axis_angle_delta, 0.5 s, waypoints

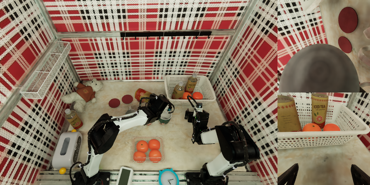R 387 -333 94, 91 -25 -34, -22 -97 12, 94. L 427 -36 177, 90 2 -43, -43 25 -87, 67. Camera -116 34 898, 64 2 -77, 1 -100 -2

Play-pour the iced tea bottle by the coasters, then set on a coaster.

right position: 0.0 0.0 0.0
left position: 3.8 4.5 3.3; rotation: -0.96 0.26 0.06 28.1; gripper: 2.6
